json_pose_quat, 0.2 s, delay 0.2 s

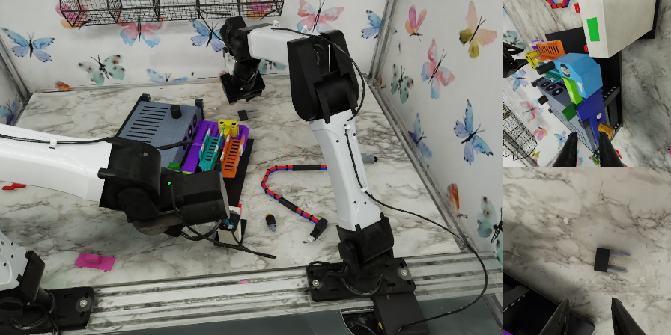R 511 -110 98, 41 11 -90, 28 -96 1, 43. L 130 24 165, 72 -7 -69, -62 38 -69, 22. Camera -307 -70 685, 69 -6 -72, -10 -100 -1
{"right": {"position": [0.511, -0.110, 0.098], "rotation": [0.028, -0.966, -0.137, -0.218], "gripper": 0.043}, "left": {"position": [0.130, 0.024, 0.165], "rotation": [0.310, -0.500, 0.770, -0.247], "gripper": 0.022}}

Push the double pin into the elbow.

{"right": {"position": [0.526, -0.120, 0.073], "rotation": [0.017, -0.970, -0.073, -0.233], "gripper": 0.044}}
